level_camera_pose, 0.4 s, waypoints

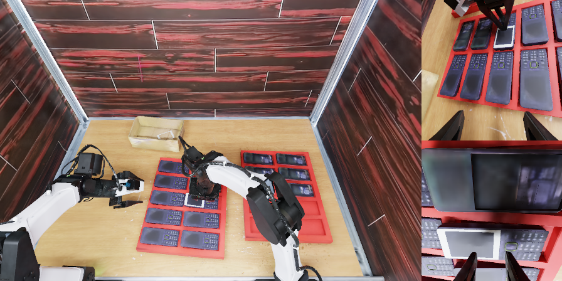R -40 820 396, -13 99 3, 99 14 -7, 30. L -255 754 391, 71 66 26, 4 33 -94, 65. Camera 879, -1 77 63, 100 1 0
R490705349487599503599514493030 L436688348571566526504533406065

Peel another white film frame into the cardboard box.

R491706349488599502599512492030 L436689348571566526504533406064
